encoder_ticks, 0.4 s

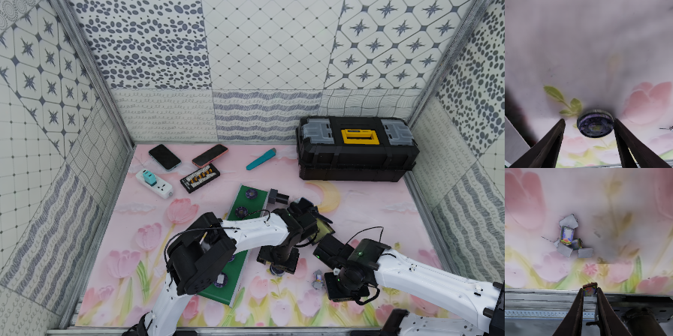R joints 46 69 39 -60 1 42, 115 -182 62, -1 -1 -100, 7 -100 1, 16. L joints -58 121 87 -57 -3 -37, 215 -18 18, -1 4 -100, -33 -94 -3, 64. Camera -111 59 887, 64 0 -77, 0 -100 0
2572,2829,2494,1361,2062,2529,16,1393,3429,3035,1398,2019,1623,64

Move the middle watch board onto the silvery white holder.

2580,2853,2513,1369,2061,2537,11,1399,3384,3070,1328,2023,1636,64
